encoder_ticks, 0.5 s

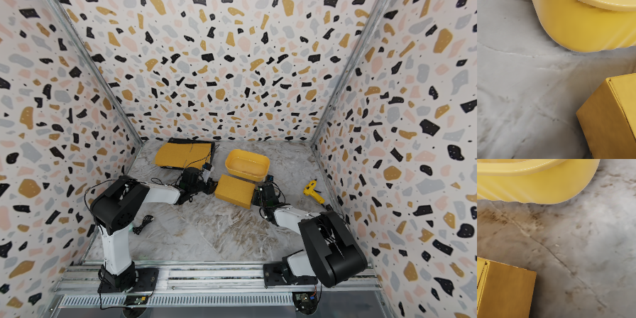R joints 18 83 26 10 8 29, 328 -224 41, 69 8 -72, -14 -96 -24, 52. L joints -31 119 56 26 12 -5, 417 10 31, 58 -58 -57, -59 -78 19, 52. Camera -62 -91 791, 64 -3 -77, -3 -100 2
2251,2994,2345,2164,2138,2383,52,1691,3399,2690,2344,2183,1987,52

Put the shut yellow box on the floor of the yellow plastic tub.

2235,2991,2339,2155,2151,2380,52,1710,3388,2685,2355,2216,1999,52
